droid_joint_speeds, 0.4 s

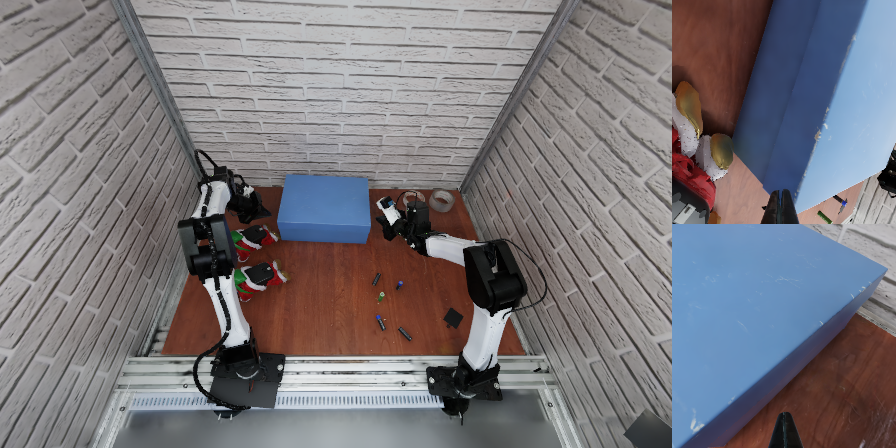R joints 20 115 69 16 -22 -19, 496 -66 111, 64 61 -47, 73 -67 12, 0. L joints 18 123 106 -62 40 -14, 465 338 133, 33 -57 -75, 34 -67 66, 0. Camera -135 83 886, 61 1 -79, 7 -100 4

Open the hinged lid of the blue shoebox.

[0.00, 0.00, 0.00, 0.00, 0.00, 0.00, 1.00, -0.02, 0.04, -0.03, 0.07, -0.01, 0.00, 1.00]
